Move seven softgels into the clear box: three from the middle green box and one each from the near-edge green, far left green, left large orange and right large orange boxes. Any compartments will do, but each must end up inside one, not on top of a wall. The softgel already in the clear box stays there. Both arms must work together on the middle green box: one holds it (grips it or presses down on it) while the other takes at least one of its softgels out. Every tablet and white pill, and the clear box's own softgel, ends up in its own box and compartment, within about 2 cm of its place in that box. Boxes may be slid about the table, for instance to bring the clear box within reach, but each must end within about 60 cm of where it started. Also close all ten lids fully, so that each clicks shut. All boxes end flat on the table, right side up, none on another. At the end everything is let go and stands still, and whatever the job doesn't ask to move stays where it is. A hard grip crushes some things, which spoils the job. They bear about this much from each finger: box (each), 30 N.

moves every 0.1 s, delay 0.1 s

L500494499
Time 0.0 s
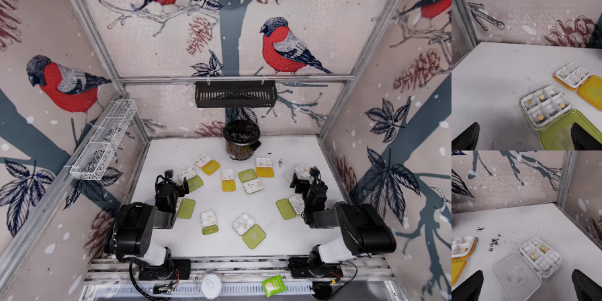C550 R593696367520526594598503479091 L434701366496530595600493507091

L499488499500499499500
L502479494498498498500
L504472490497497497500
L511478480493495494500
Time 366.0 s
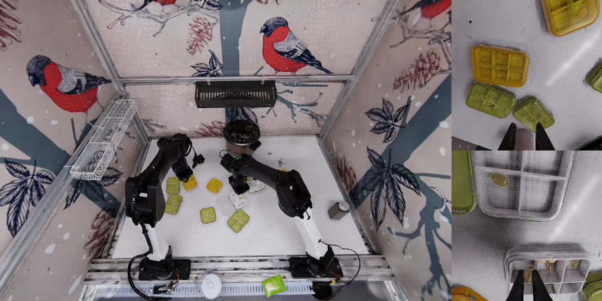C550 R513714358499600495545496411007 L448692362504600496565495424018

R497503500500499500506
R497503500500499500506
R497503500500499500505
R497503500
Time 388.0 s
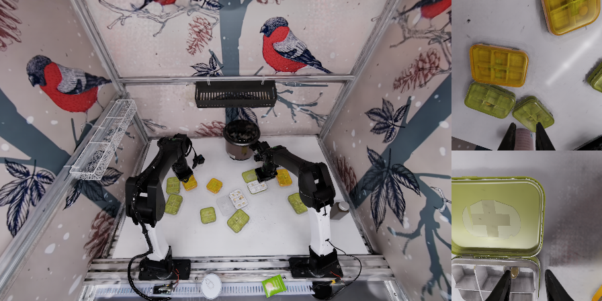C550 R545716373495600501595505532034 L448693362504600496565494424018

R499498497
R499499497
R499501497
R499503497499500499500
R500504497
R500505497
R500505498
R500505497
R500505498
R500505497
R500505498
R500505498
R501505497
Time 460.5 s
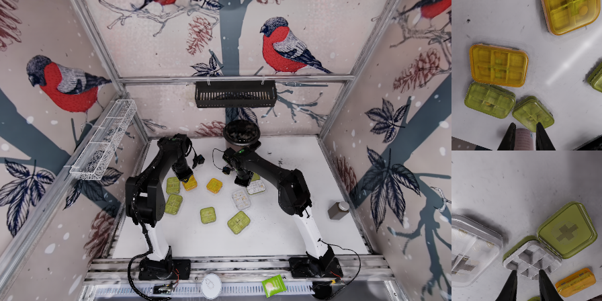C550 R524707366521597514527481594020 L448693362504600496565494424019

R484488537499431508500
R485487536501435508500
R486487531503446508500
R487488526505457507500
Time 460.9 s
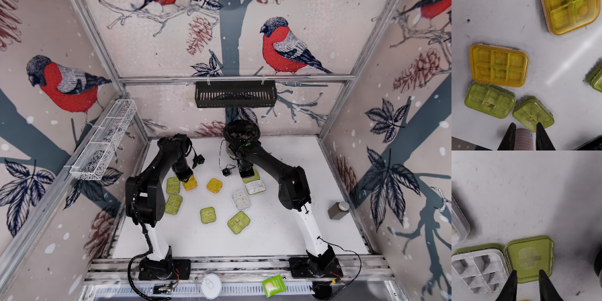C550 R525708379505598519470483594020 L448693362504600496565494424019

R489497516504470506500
R489504510504480505500
R489507505503489505500
R491509501502494504500
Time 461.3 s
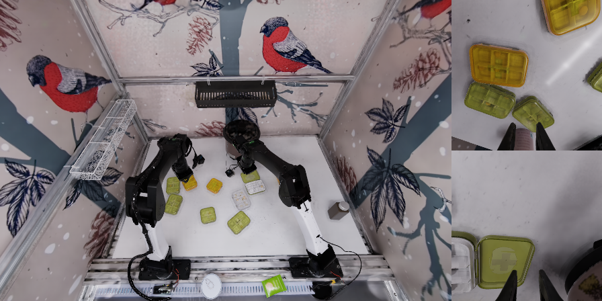C550 R525711384499598522450480585020 L448693362504600496565494424019

R492502500501497504500
R492495500501498504500
R493491499501499504500
R494490498501499504500
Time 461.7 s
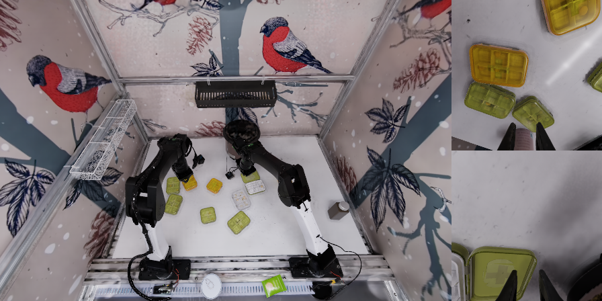C550 R524714384498597522449480584020 L448693362504600496565494424019

R494489498501499504500
R495490497500499504500
R495488497500499503500
R496488498
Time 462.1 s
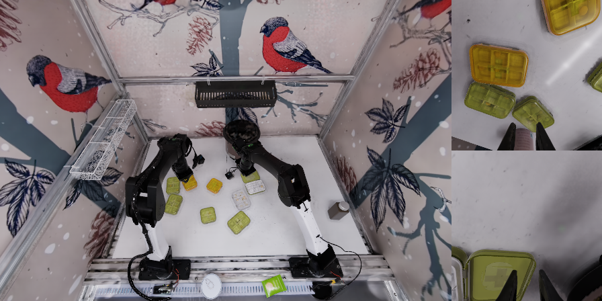C550 R524715384496598522449480584020 L448693362504600496565494424019

R498488499
R498488500
R498488501
R499489501
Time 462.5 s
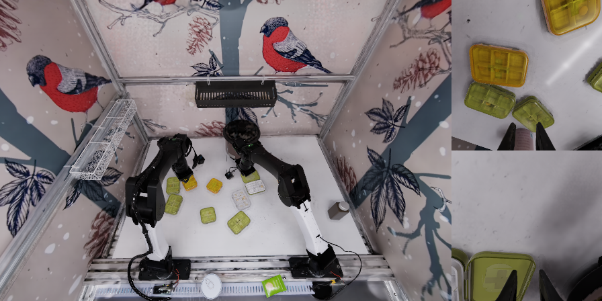C550 R523714384495598522449479584020 L448693362504600496565494424019

R500491501
R500495501
R500498501
hold
